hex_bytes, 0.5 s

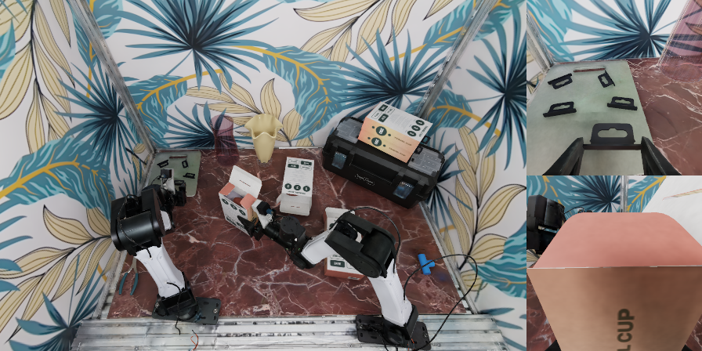R -61 767 436, -80 2 60, 60 1 80, 56. L -339 814 581, 3 36 93, 100 2 -4, 52. Camera 883, 0 79 61, 100 0 0

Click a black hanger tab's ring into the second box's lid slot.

800800800800800800643B66AEA4EA5BC4FC99F8B8
